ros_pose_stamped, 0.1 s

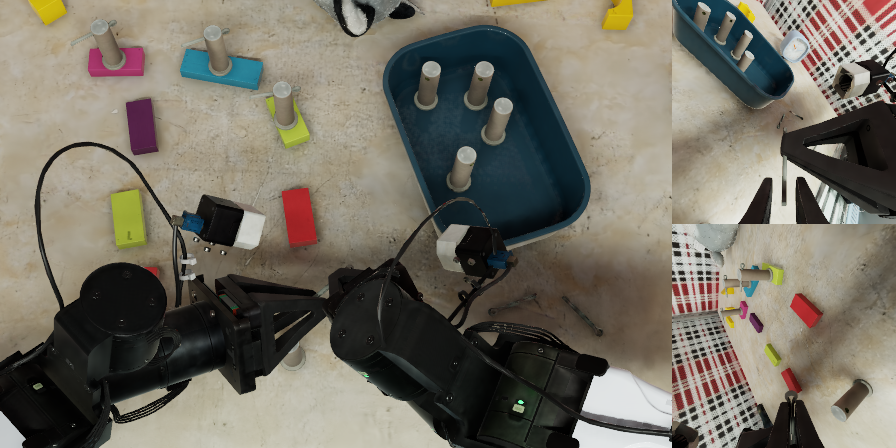R 215 -4 146, 64 43 -64, -49 -41 -77, 3. L 198 27 138, 37 -87 -34, -58 -50 64, 15. Camera -2 0 853, 36 0 -93, 0 -100 0
right_pose: {position: {x: 0.2149, y: -0.0041, z: 0.1461}, orientation: {x: -0.813, y: 0.395, z: -0.214, w: 0.369}}
right_gripper: {position: 0.0032}
left_pose: {position: {x: 0.1978, y: 0.0269, z: 0.1380}, orientation: {x: 0.800, y: -0.171, z: 0.329, w: 0.471}}
left_gripper: {position: 0.0154}

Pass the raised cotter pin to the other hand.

right_pose: {position: {x: 0.2150, y: -0.0042, z: 0.1461}, orientation: {x: -0.813, y: 0.395, z: -0.214, w: 0.369}}
right_gripper: {position: 0.0000}
left_pose: {position: {x: 0.2004, y: 0.0249, z: 0.1406}, orientation: {x: 0.796, y: -0.169, z: 0.335, w: 0.474}}
left_gripper: {position: 0.0147}
